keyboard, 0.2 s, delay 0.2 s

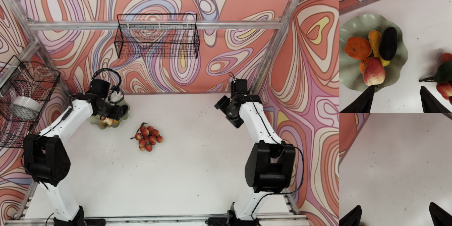R 262 704 555, 1 88 48, 68 34 -64, 95. L -274 723 580, 10 88 47, 95 5 -29, 67. Camera 883, -1 78 63, 100 1 0

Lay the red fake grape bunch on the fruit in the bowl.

L> d41 f15 s21 k2 x6
